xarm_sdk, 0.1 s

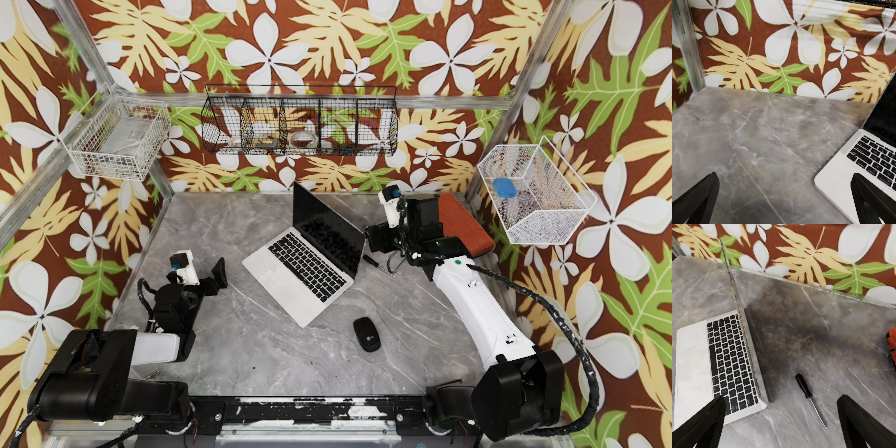R 382 -174 249, 70 39 -60, 42 -90 -10, 81. L 351 300 129, 99 -1 -14, 1 -99 12, 94. Camera -118 -57 882, 63 -1 -78, 0 -100 1
right.set_servo_cartesian([382.4, -173.8, 249.2, -170.1, -52.6, 17.0])
right.set_gripper_position(730)
left.set_servo_cartesian([351.1, 300.5, 129.3, 138.1, -79.3, 42.1])
left.set_gripper_position(850)

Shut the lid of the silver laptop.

right.set_servo_cartesian([384.2, -159.0, 258.4, -167.2, -52.0, 16.3])
right.set_gripper_position(724)
